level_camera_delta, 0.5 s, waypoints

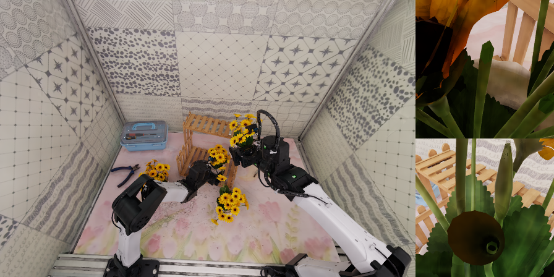R 147 523 431, -39 39 83, 90 -1 43, 90. L 64 758 479, 58 37 72, 78 -1 -62, 87. Camera 857, 2 75 67, 100 -3 0

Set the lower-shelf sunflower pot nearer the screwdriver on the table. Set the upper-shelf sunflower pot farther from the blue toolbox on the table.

R588630459502506503480 L421508423500500501483
